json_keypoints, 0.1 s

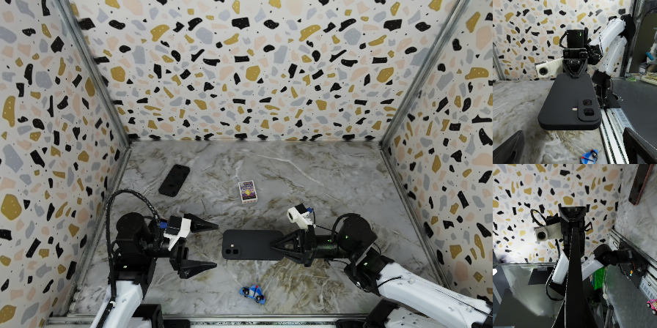R 145 -19 254, 1 100 -1, -2 -1 -100, 8. L 146 135 259, 1 -100 1, -100 -1 1, 91. Camera -138 62 889, 65 -1 -76, 0 -100 1
{"right": {"points": [144.3, -139.3, 254.7, 145.3, -19.2, 267.7, 144.6, -19.4, 239.3]}, "left": {"points": [145.4, 255.3, 257.7, 90.5, 134.9, 258.9, 201.8, 135.7, 258.1]}}

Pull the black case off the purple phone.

{"right": {"points": [144.3, -139.3, 254.7, 145.2, -19.2, 263.5, 144.7, -19.4, 243.5]}, "left": {"points": [149.1, 254.4, 249.7, 93.8, 134.0, 251.1, 206.2, 134.8, 249.9]}}
